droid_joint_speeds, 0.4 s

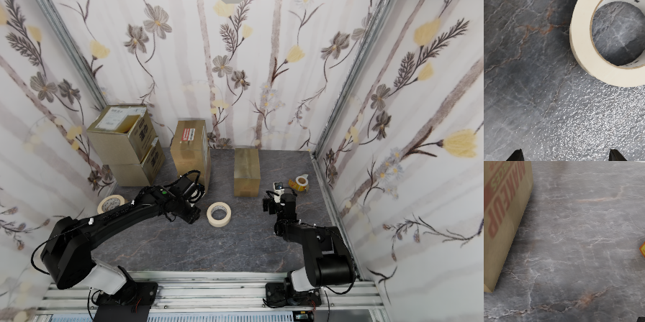R joints 4 86 24 34 -1 -5, 380 -271 78, 87 9 -48, 14 -99 7, 95. L joints -37 89 64 -47 1 -6, 271 99 109, 25 -20 -95, -54 -84 3, 54. Camera -111 -86 883, 67 -2 -75, 0 -100 3

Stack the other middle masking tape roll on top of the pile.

[0.00, 0.00, 0.00, 0.00, 0.00, 0.00, 0.00, -0.30, 0.27, 0.22, 0.03, -0.10, -0.27, 0.42]
